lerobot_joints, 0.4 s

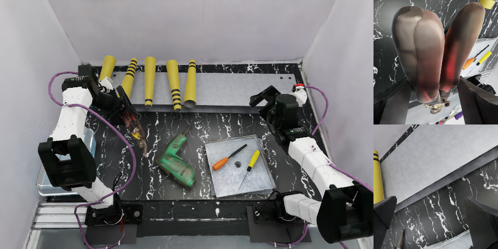R joints 9 66 40 0 11 46, 367 -251 181, 91 -5 -42, -31 -76 -58, 90. L joints 7 93 84 -67 29 -20, 317 254 182, 29 -46 -84, 32 -77 54, 60. Camera -174 33 940, 51 1 -86, 0 -100 -1
{"right_j1.pos": 9.3, "right_j2.pos": 66.1, "right_j3.pos": 40.0, "right_j4.pos": -0.2, "right_j5.pos": 11.1, "right_j6.pos": 45.8, "right_grip.pos": 99, "left_j1.pos": 7.2, "left_j2.pos": 93.5, "left_j3.pos": 84.3, "left_j4.pos": -66.6, "left_j5.pos": 29.4, "left_j6.pos": -19.8, "left_grip.pos": 67}

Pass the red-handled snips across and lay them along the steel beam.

{"right_j1.pos": 12.8, "right_j2.pos": 66.5, "right_j3.pos": 44.0, "right_j4.pos": -4.7, "right_j5.pos": 14.8, "right_j6.pos": 60.9, "right_grip.pos": 94, "left_j1.pos": -4.3, "left_j2.pos": 89.0, "left_j3.pos": 80.6, "left_j4.pos": -49.5, "left_j5.pos": 28.0, "left_j6.pos": -44.5, "left_grip.pos": 21}
